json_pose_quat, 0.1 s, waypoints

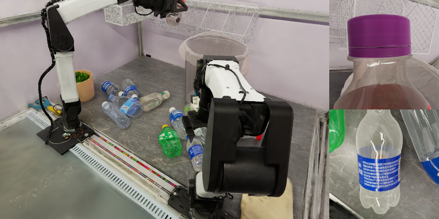R 151 -216 135, 4 2 -100, 73 -69 2, 84. L 467 85 406, 82 -46 -34, -31 -85 43, 55. Camera -255 -355 577, 63 45 -63, 58 -82 0
{"right": {"position": [0.151, -0.216, 0.135], "rotation": [0.000, 0.918, 0.395, 0.024], "gripper": 0.084}, "left": {"position": [0.467, 0.085, 0.406], "rotation": [0.272, 0.818, -0.018, 0.507], "gripper": 0.055}}

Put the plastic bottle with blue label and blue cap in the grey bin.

{"right": {"position": [0.142, -0.221, 0.133], "rotation": [0.001, 0.919, 0.395, 0.000], "gripper": 0.083}, "left": {"rotation": [0.274, 0.818, -0.019, 0.505], "gripper": 0.016}}
